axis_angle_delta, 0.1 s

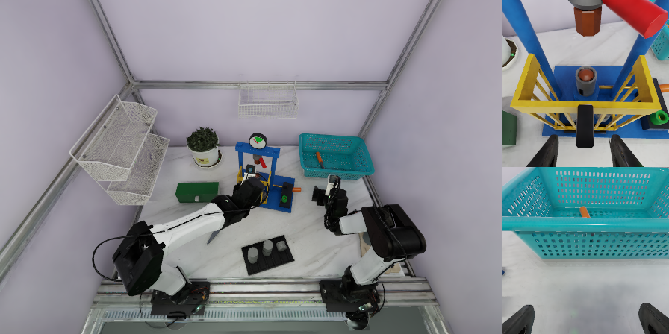R 402 -299 70, 91 -14 -39, -13 -99 5, 92. L 336 51 183, 80 -17 -57, -21 -98 0, 44. Camera -117 57 869, 63 -1 -77, -1 -100 0

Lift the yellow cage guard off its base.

left position: 0.8 -0.3 -0.3; rotation: -0.13 0.04 -0.99 1.3; gripper: 4.3
